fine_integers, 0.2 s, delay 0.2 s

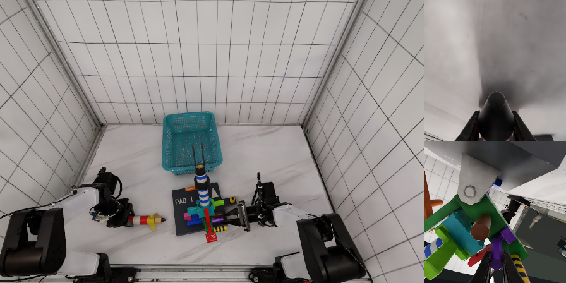R 172 -101 108, -9 97 -22, -89 -18 -43, 13. L 201 260 21, 1 -31 -95, 100 1 0, 33. Camera -123 -60 886, 65 0 -76, 0 -100 0
17224,-10116,10814,-16384,9239,8466,1301,20102,26016,2079,20447,20541,-3193,3325

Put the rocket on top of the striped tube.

17215,-10140,10788,-16383,9247,8469,39,21867,24857,9751,19240,20296,-4052,2194
